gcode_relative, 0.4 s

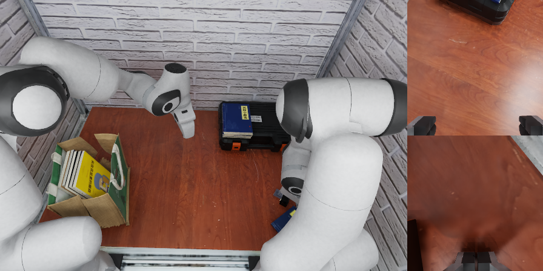R 239 -448 13, 0 0 -100, -62 -78 0, 2. L 503 41 185, 0 0 -100, -90 -43 0, 76. Camera -115 -40 891, 63 -1 -78, 1 -100 3

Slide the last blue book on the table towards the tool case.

T1 G91 G1 X-6.7 Y13.8 Z-0.3 A0.3 B-0.3 C1.0 S4.4
T2 G91 G1 X0.0 Y0.0 Z0.0 A0.0 B0.0 C0.0 S77.8
